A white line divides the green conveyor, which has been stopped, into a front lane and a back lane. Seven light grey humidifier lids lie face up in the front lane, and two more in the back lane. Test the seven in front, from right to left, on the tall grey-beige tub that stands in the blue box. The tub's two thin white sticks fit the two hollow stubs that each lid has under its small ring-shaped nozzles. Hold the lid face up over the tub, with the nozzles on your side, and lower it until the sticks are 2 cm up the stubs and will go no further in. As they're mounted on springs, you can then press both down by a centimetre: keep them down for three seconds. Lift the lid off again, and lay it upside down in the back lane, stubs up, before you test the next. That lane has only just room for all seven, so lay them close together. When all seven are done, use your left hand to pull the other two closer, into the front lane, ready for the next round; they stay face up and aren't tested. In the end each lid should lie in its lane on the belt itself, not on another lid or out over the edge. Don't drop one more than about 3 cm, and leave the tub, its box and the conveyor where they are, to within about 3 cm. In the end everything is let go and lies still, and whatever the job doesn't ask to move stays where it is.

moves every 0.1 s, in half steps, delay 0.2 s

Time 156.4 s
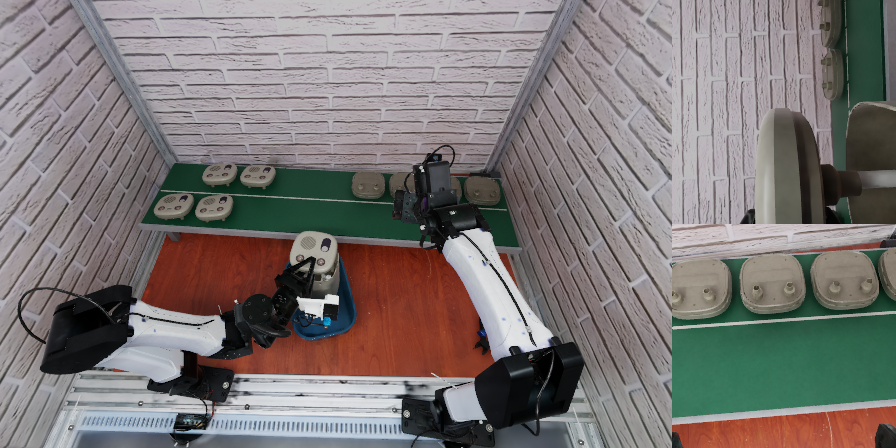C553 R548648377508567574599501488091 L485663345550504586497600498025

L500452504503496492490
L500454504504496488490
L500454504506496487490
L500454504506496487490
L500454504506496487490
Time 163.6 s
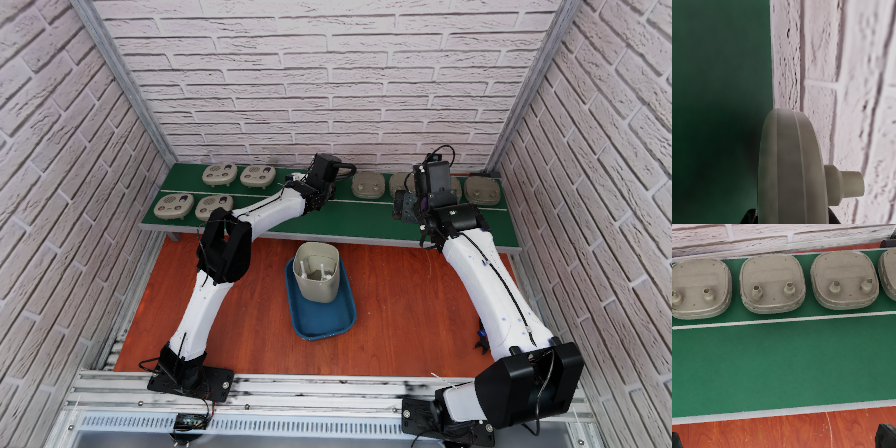C553 R548648377508567574599501488091 L488682436505549587503413549025

L499500498499500503515
L499506496
L497506497
L499506496
L498512494
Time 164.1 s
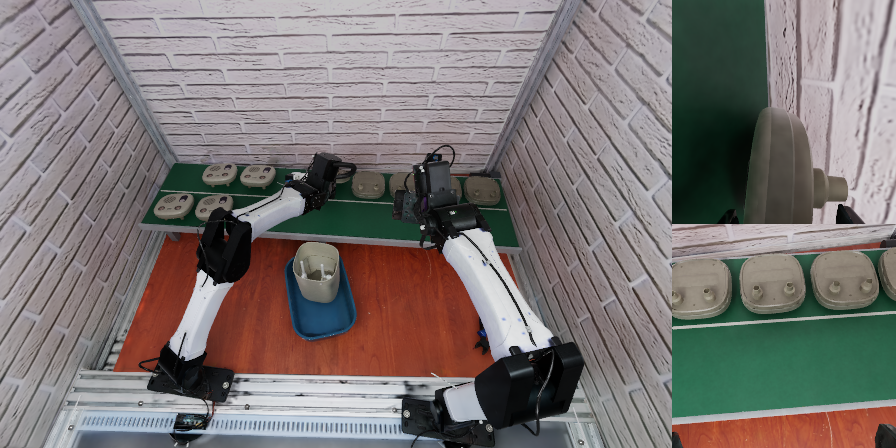C553 R548648377508567574599501488091 L488681437505548587502412548044

L498516494494500502500
L498524494493500503500
L499532492490500502500
L502530489491500499500
L505528485493500498500
L504528471493500498500
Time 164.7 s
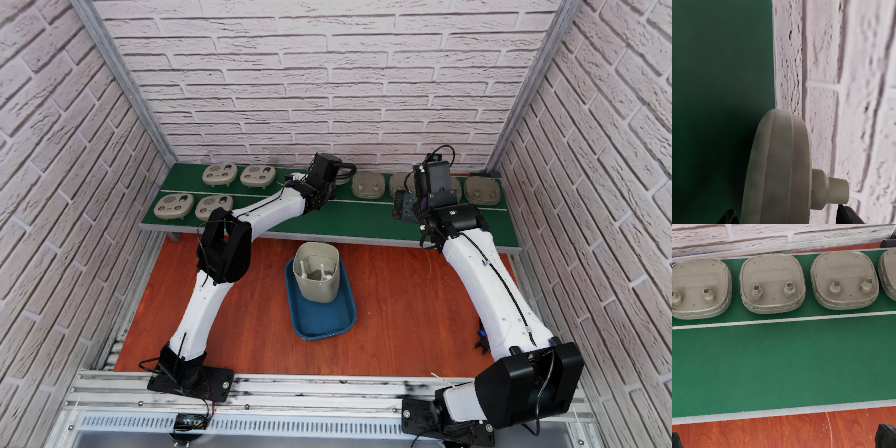C553 R548648377508567574599501488091 L488682436505550587503413550044

L502528456494500500500
L497524443
L500492440
L502472439
L502474444500502496500
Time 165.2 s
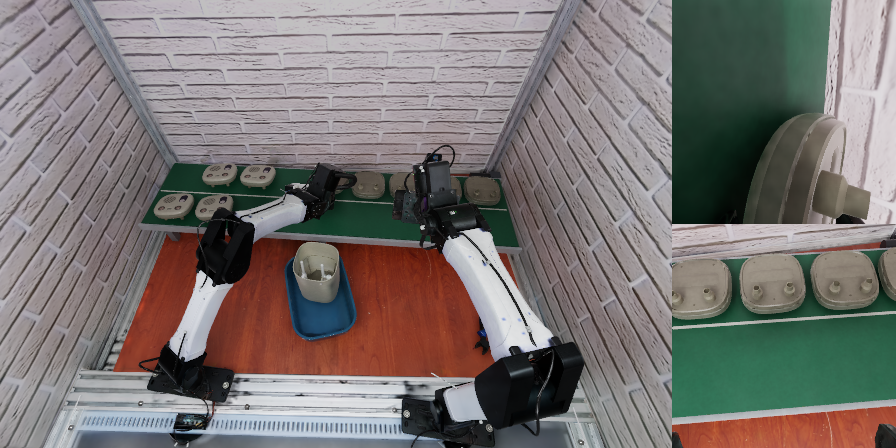C553 R548648377508567574599501488091 L487690431502554584504416554044

L501474459
L500478468
L498482477
L497486482
L499486486
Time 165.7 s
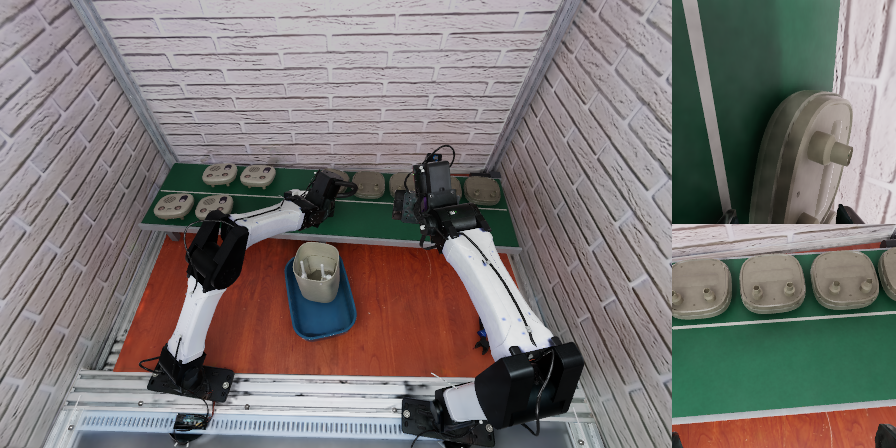C553 R548648377508567574599501488091 L487689424503554584504416554044

L499484486
L499484486
L499484486
L501484487
L503488492
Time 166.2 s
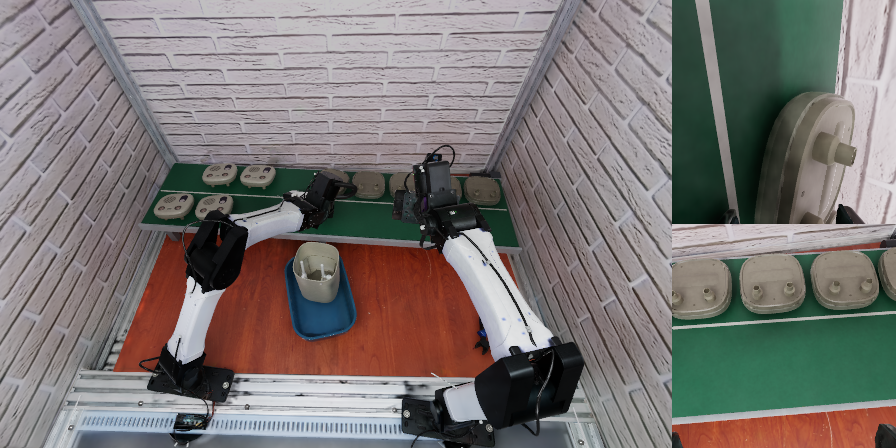C553 R548648377508567574599501488091 L487689423503554584503416554044

L500498496
L499506498
L497510499
L498506501
L498506501
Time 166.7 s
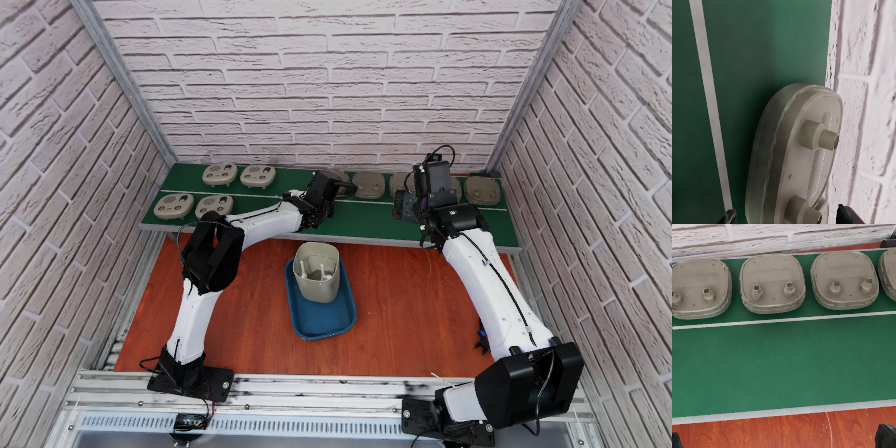C553 R548648377508567574599501488091 L487686422504553585502415553044

L498506501
L500506500
L500506500
L500506500
L500506500
L500504496497502503500
L496502491
L491484482
L487464477
L466426483503502497500
L448398492510502492500
L405404498513502490500
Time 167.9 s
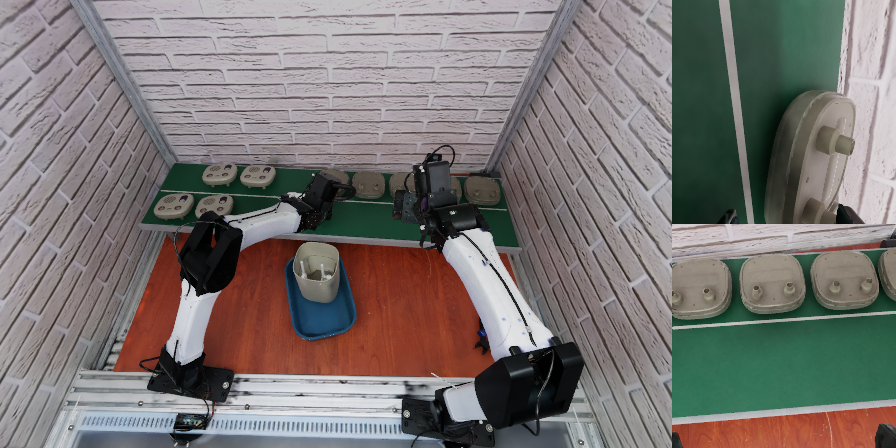C553 R548648377508567574599501488091 L485687420503555583504417555044

L366420509514498492500
L341444504514496497500
L341454500516498496500
L351458481518500497500
L355456470523502498500
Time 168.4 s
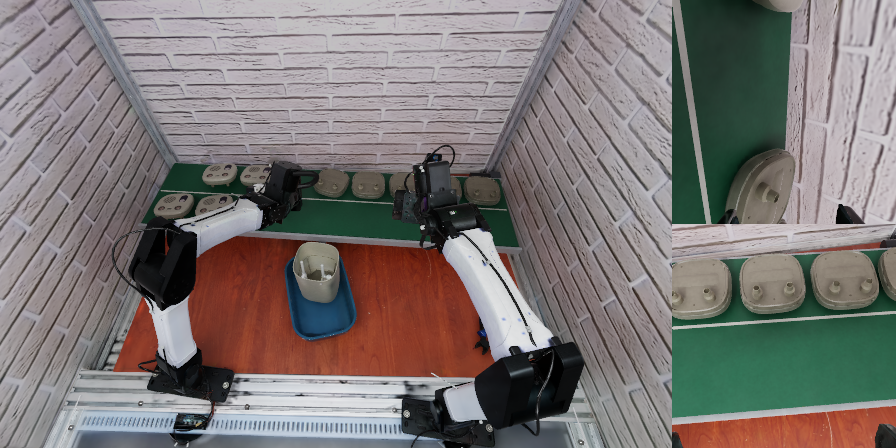C553 R548648377508567574599501488091 L456673417500551586497414551044

L361456457526502501500
L364458448529502502500
L372466436529502504505
L378472429531502507505
L397484428531500509500
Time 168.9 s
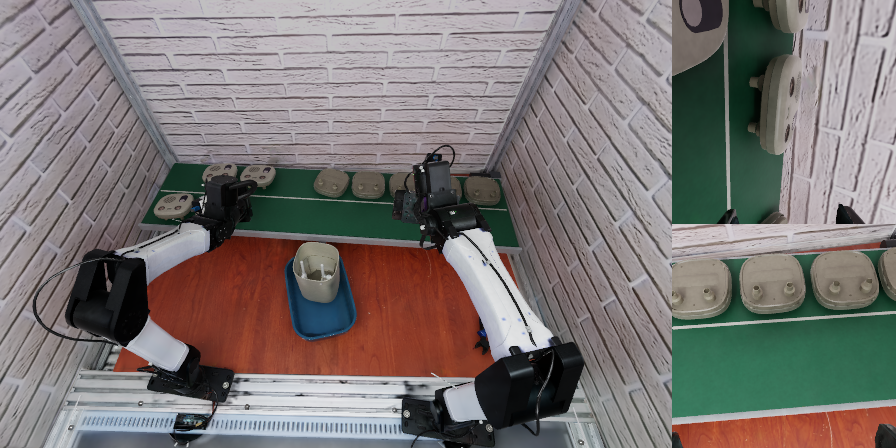C553 R548648377508567574599501488091 L426671406495544590494410544045

L412492433531498509500
L445512457526500507500
L467524476522502507500
L490530497515506505500
L498534507510506505500
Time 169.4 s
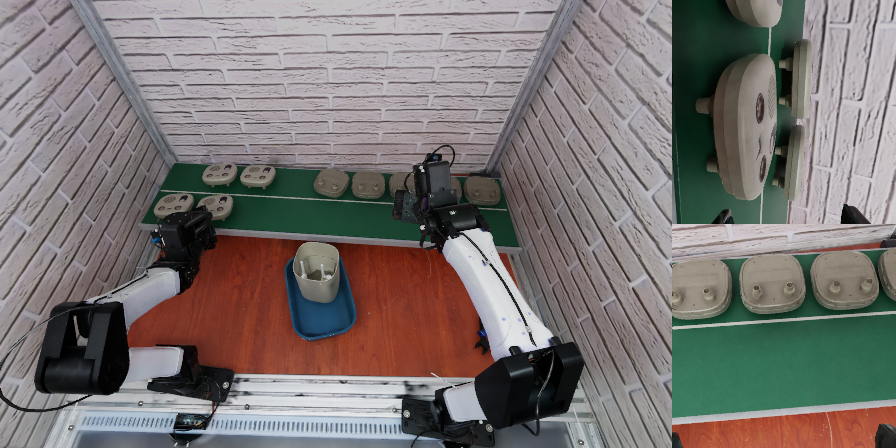C553 R548648377508567574599501488091 L403677389487534593494406533049

L501526513506504504500
L502518512505504502500
L500504511505504502500
L502502510505504502500
L501500508
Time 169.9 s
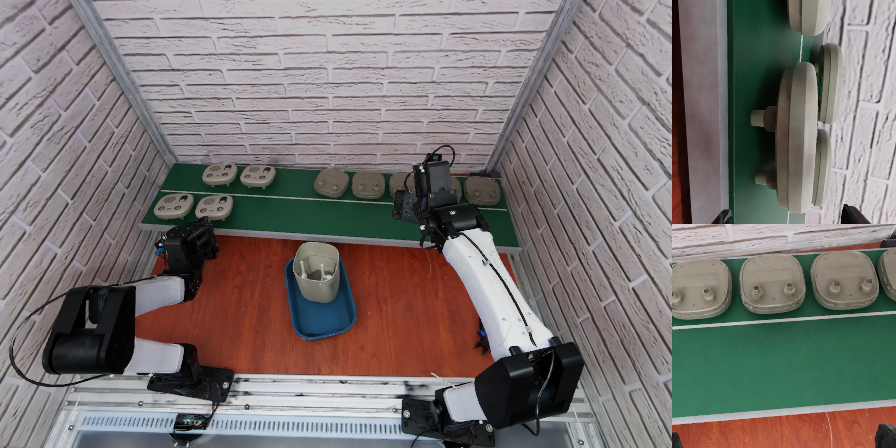C553 R548648377508567574599501488091 L403685388487534593495406533049

L500502506
L500502506
L500502506
L500502506
L500502504
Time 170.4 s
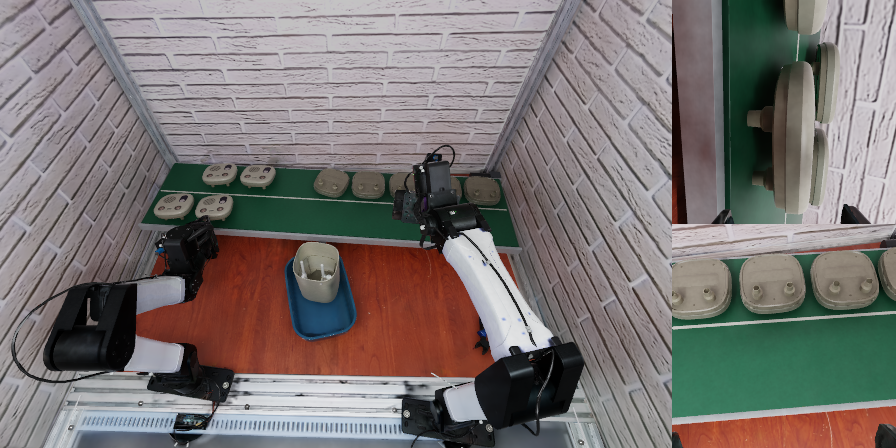C553 R548648377508567574599501488091 L403685389488532594495405532049

hold
hold
hold
hold
hold
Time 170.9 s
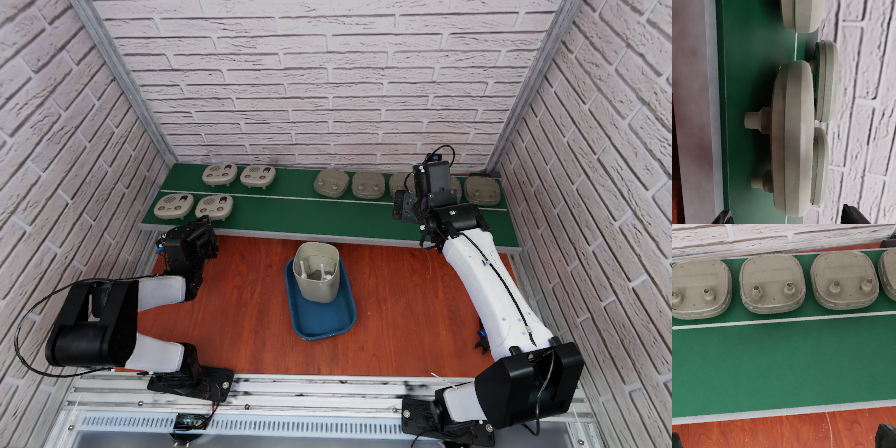C553 R548648377508567574599501488091 L403685390489531594496405531049

hold
L500500504
L500498506
L498498522
L497496536
L495492549
L496484555507500502500
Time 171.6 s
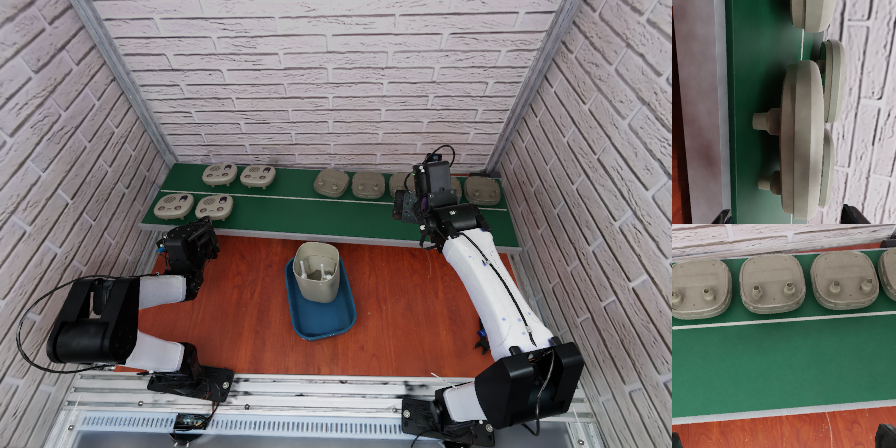C553 R548648377508567574599501488091 L403688391489534593496406534049

L496480557509500501500
L496482555509500501500
L496482551508500499500
L496480545506500500500
L496482534
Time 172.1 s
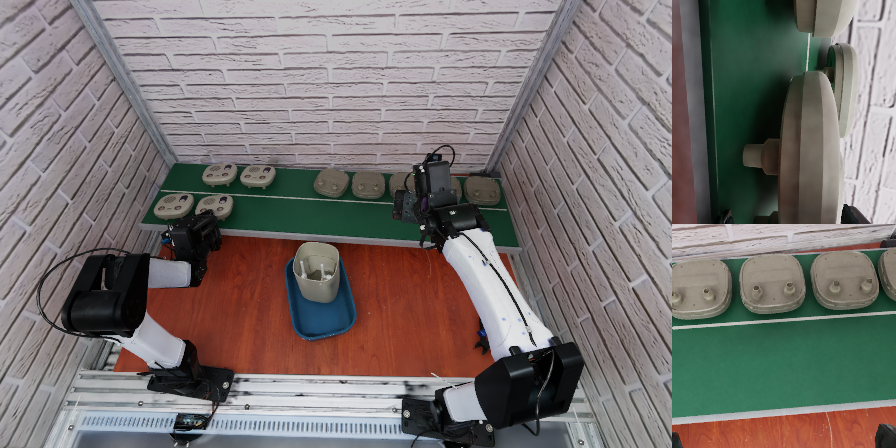C553 R548648377508567574599501488091 L402689400488534593496406534049

L497482525
L498486518
L501488513
L501488513
L501486513
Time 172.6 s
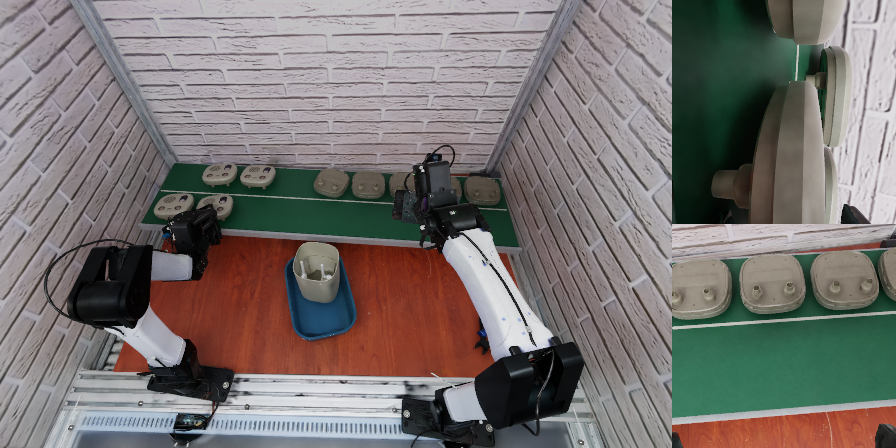C553 R548648377508567574599501488091 L401688403488533594496406533049

L501486513
L502488510
L501496504
hold
hold
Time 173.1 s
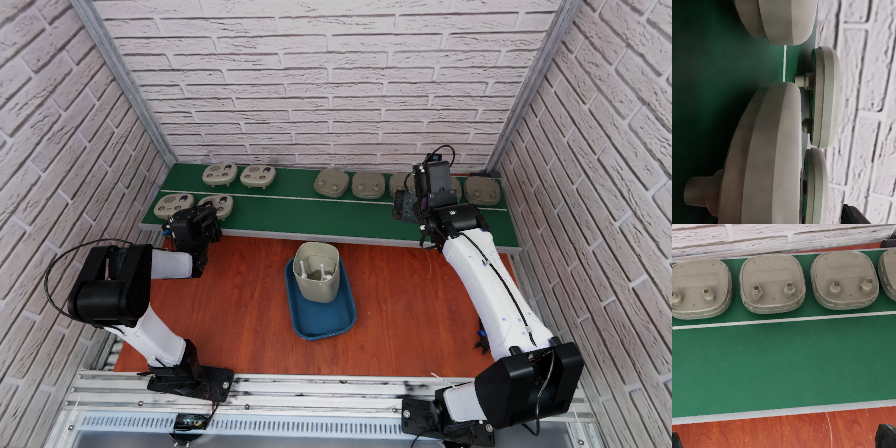C553 R548648377508567574599501488091 L401686404488531594496405531049

hold
hold
hold
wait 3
L500500500500500500464
L500500500500500500464
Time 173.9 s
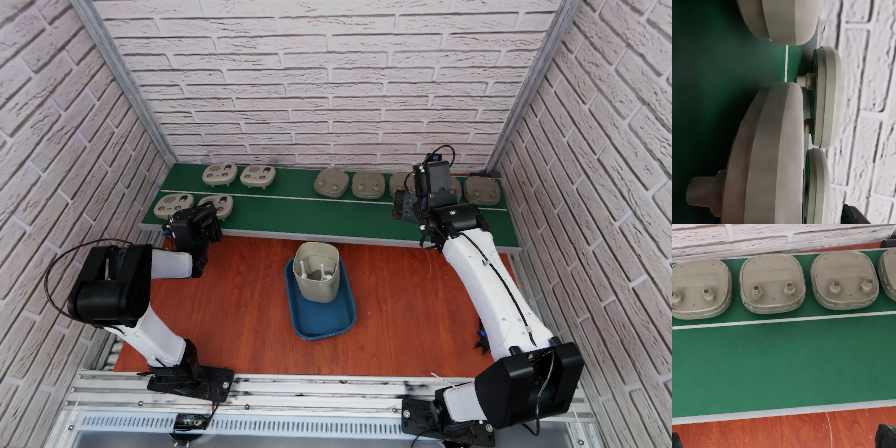C553 R548648377508567574599501488091 L401687404488532594496405532049

L500498500502500499481
L501496502503500501488
L501496502503500501488
L500496500503500501488
L499500498498500501490
L500504496496500500490
L503488490492500501490
L505472485489500500490
L516436485495498504490
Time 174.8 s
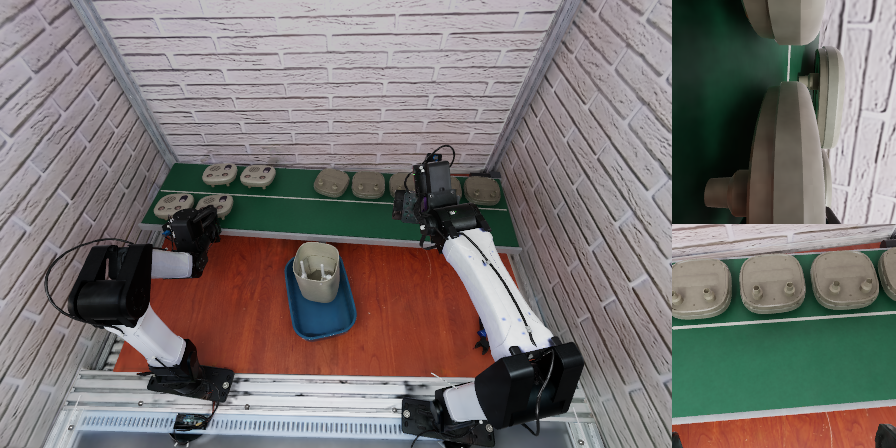C553 R548648377508567574599501488091 L401687404488533594496405532025

L527400487505496507490
L564374494517498511490
L590360499527500513490
L614368490528502513490
L623382480528502513490
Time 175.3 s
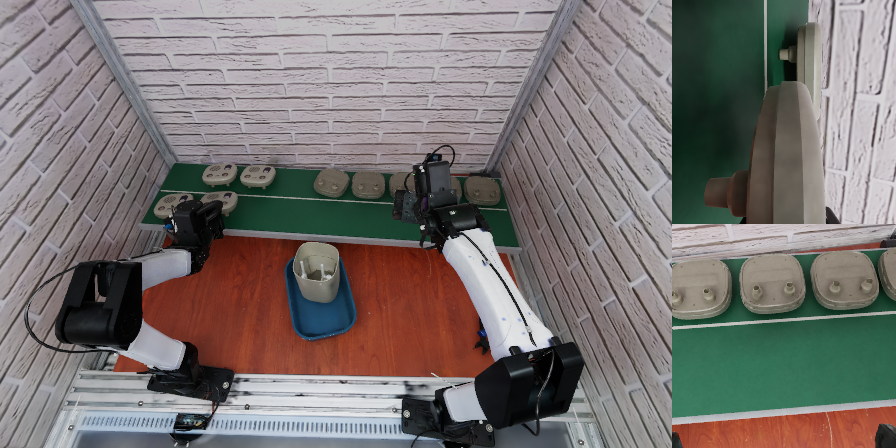C553 R548648377508567574599501488091 L410678402490535593500406535025

L619386464527498509490
L615380453530498505490
L607372439532496500490
L598366427533494498490
L589368414531494492490
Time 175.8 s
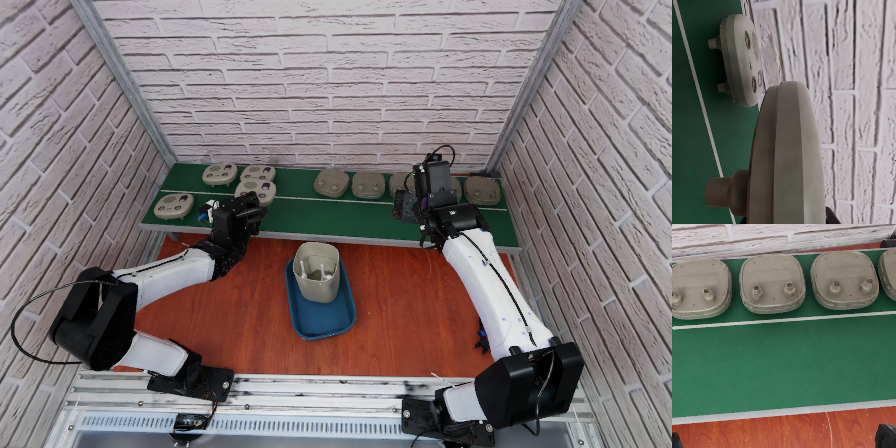C553 R548648377508567574599501488091 L445662395501523597513403523025

L581370406530494488490
L570380393530492482490
L562388384528492478490
L552418375524494473490
L544438371522496468490
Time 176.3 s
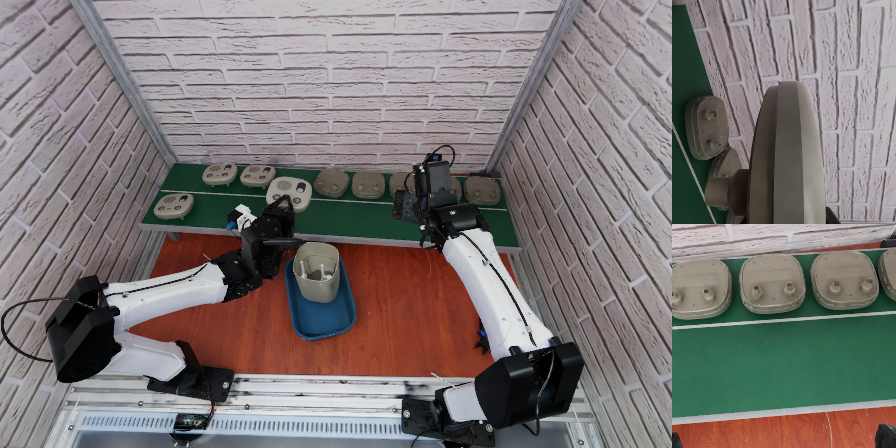C553 R548648377508567574599501488091 L471646374511509599512401508025

L528472380515498466490
L517510390508500471490
L500540427504498481490
L492554458502496489490
L486552486502492493490
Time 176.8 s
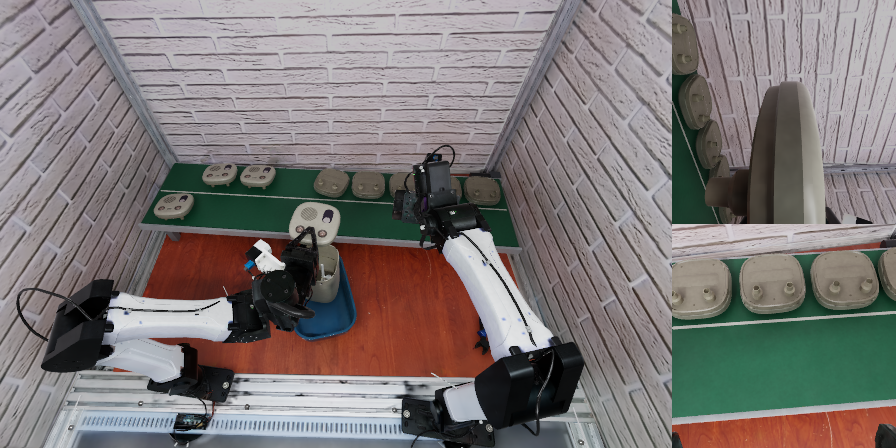C553 R548648377508567574599501488091 L484644351520500598501400500025

L485544495502494495490
L488526496502496493490
L488514496502498493490
L490504497
L490502497501498497490
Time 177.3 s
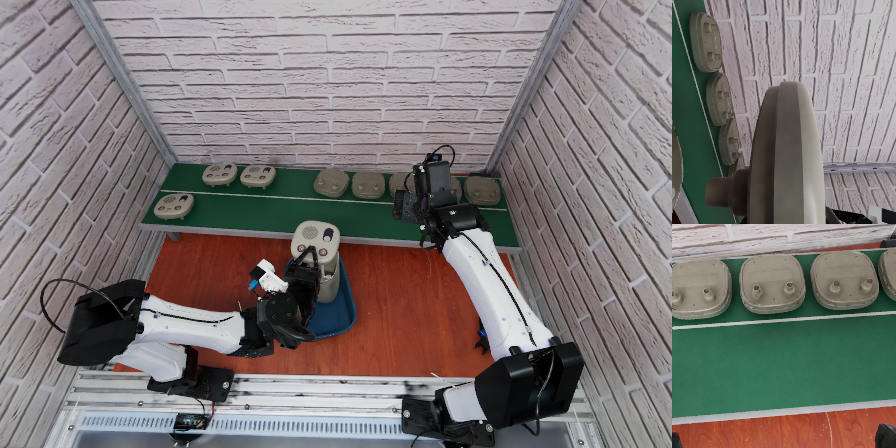C553 R548648377508567574599501488091 L483655348518500598501400499025

L492504497
L492504497
L492504497
L492504497
L493504498
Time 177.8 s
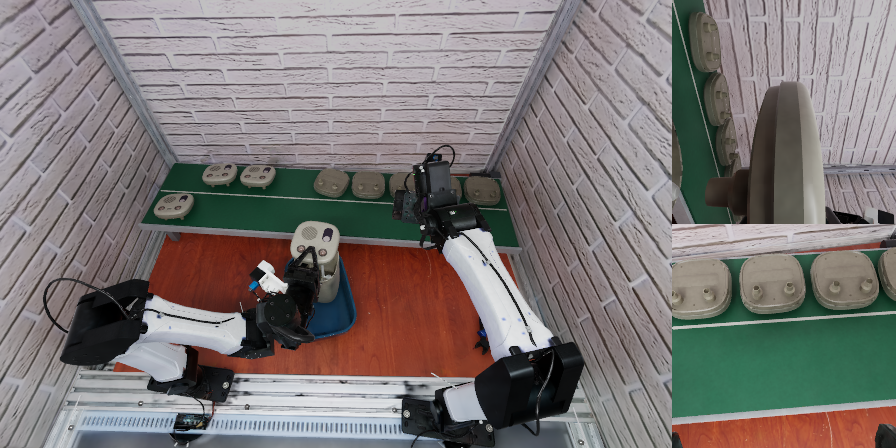C553 R548648377508567574599501488091 L483655348518499598500400499025

L493502498
L496498500
L496496500
L497496499
L497496499
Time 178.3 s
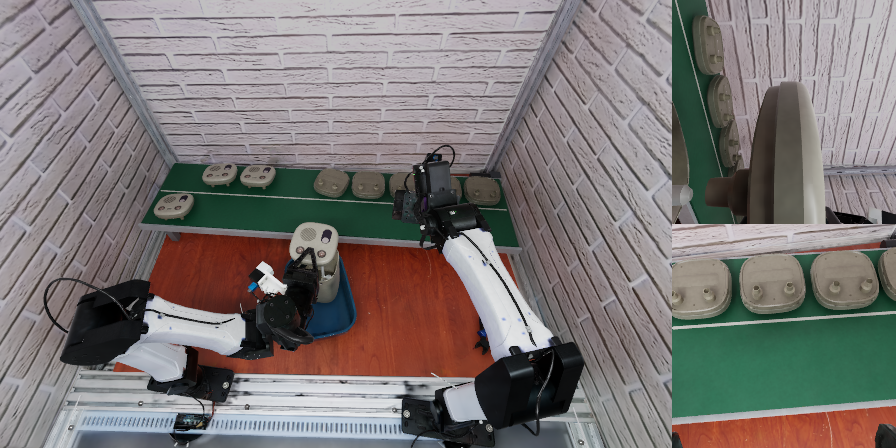C553 R548648377508567574599501488091 L482656347517499599501400499025

L497494499
L498494501
L498494501
L498496501
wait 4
L499504498
L499508496
L499512496
L501514497
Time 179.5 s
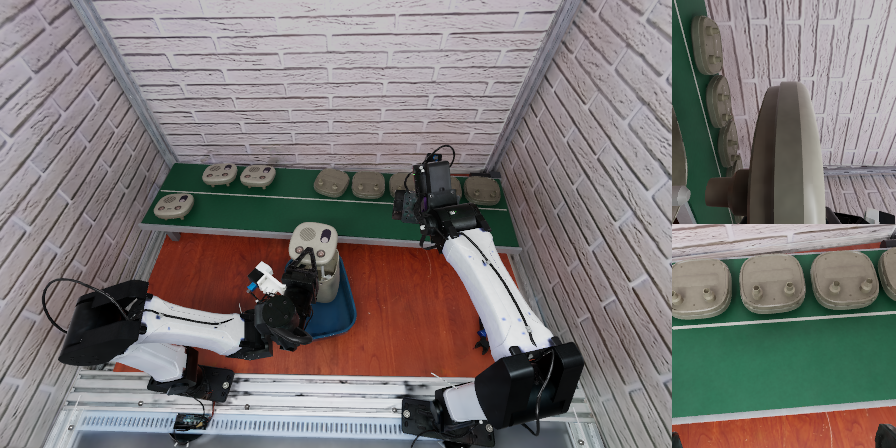C553 R548648377508567574599501488091 L482656347517499599500400499025

L504520499
L504526499
L506534500
L506540500
L508540499
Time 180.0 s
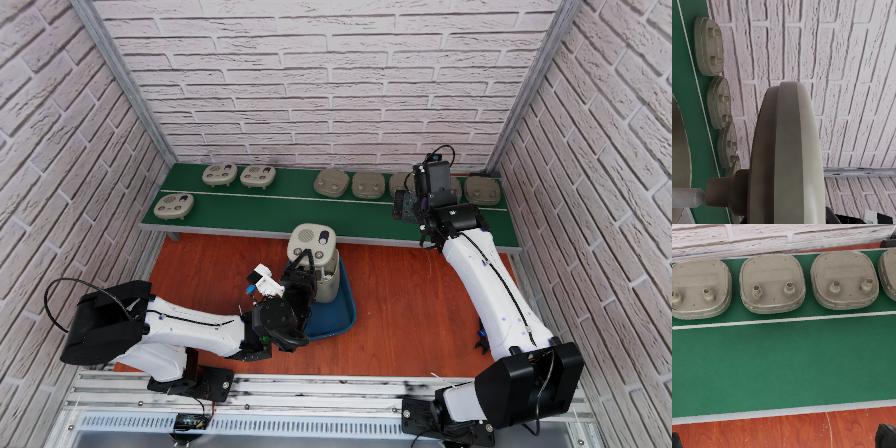C553 R548648377508567574599501488091 L481658347516498599498400499025

L506544500
L506540500
L504536500
L504528500
L504526500498500507490
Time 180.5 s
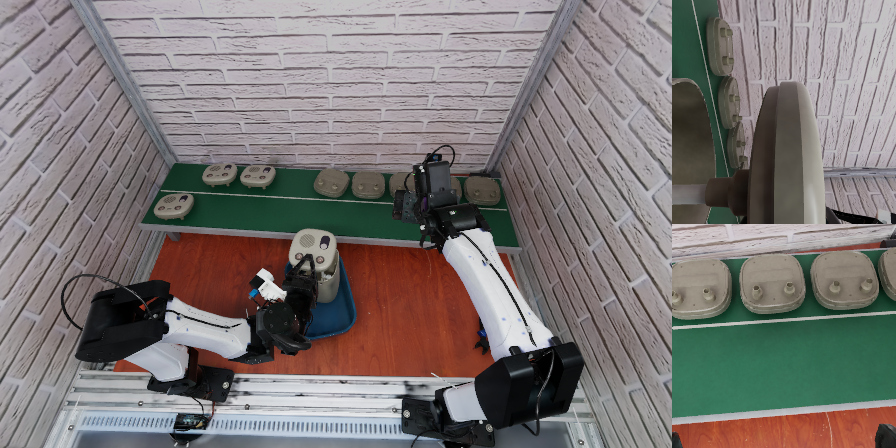C553 R548648377508567574599501488091 L481662347516498599497400498025

L504526500499500509490
L504526500497500510490
L504526500497500510490
L504526500497500510490
L504526500497500510490
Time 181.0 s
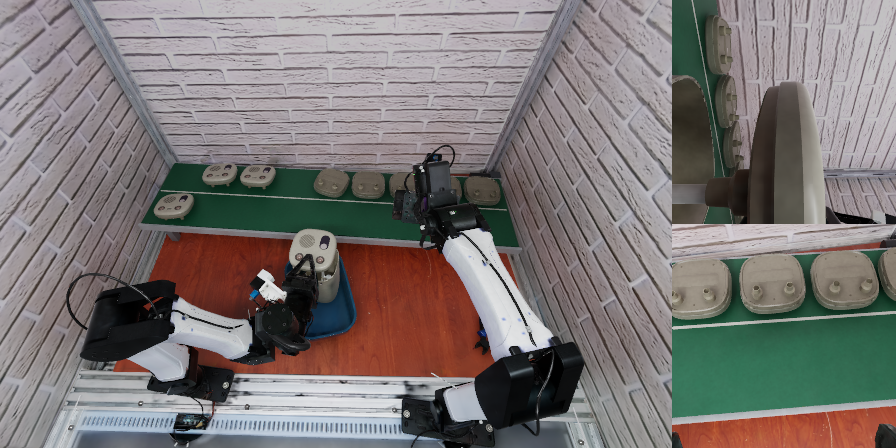C553 R548648377508567574599501488091 L481662347516497599495400498025

L504522499497500510490
L502518499498500507490
L502512499498502507490
L502510499
L502506499
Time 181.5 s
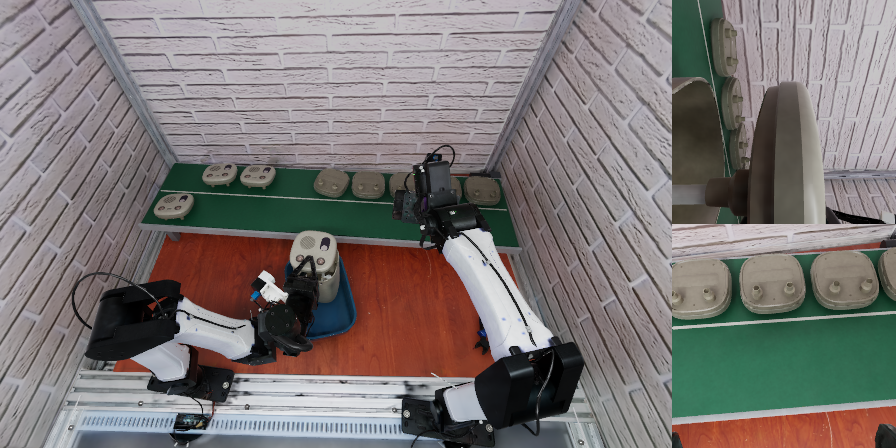C553 R548648377508567574599501488091 L481664347516498599498400499025

L502504499
hold
hold
hold
hold
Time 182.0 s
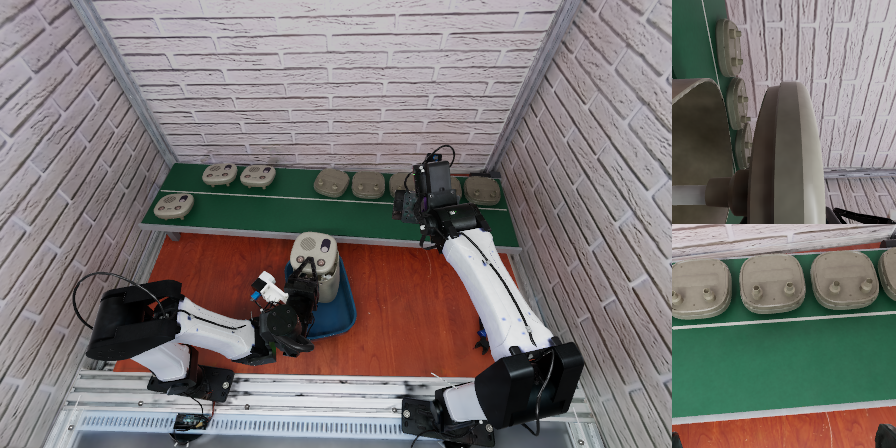C553 R548648377508567574599501488091 L482666347516499599500400499025

hold
hold
hold
hold
hold
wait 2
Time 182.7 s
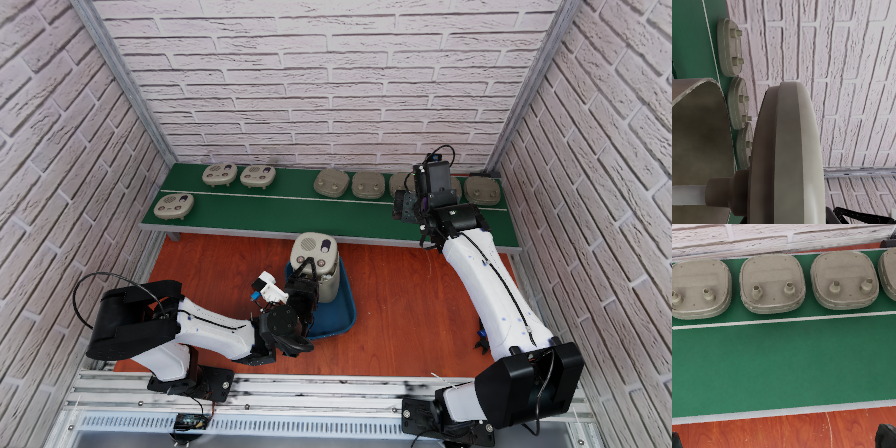C553 R548648377508567574599501488091 L482666347516499599500400499025

hold
hold
hold
hold
hold
